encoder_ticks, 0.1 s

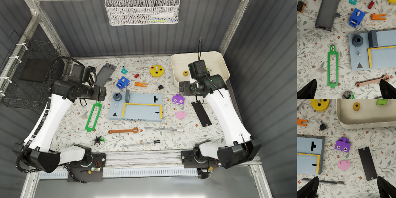R joints 15 70 79 -70 8 13, 276 -253 251, 49 0 -87, 0 -100 0, 93. L joints -19 71 80 -69 -5 -7, 278 224 251, 49 -9 -87, -19 -98 -1, 93. Camera -182 -48 959, 50 1 -86, -3 -100 -3
2216,2844,2942,1257,2135,2196,93,1834,2857,2954,1267,1996,1970,93

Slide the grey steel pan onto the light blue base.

2210,2841,2941,1261,2132,2193,93,1837,2861,2954,1275,1998,1976,93
